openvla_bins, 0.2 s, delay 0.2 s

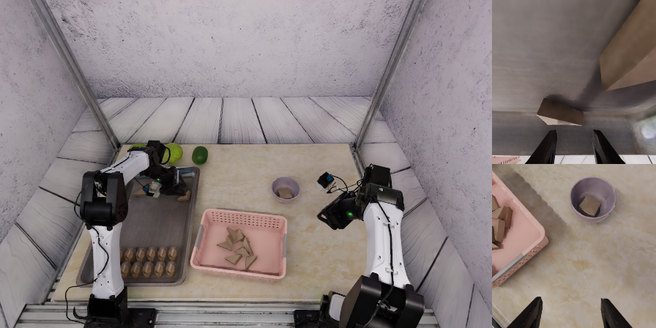R 249 145 802, -35 23 91, 78 -47 42, 54. L -254 102 1051, 52 52 68, -14 -73 67, 32. Camera 887, -2 -67 -74

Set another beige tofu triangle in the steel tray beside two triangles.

128 128 128 128 128 128 164 135 131 114 149 148 163 96
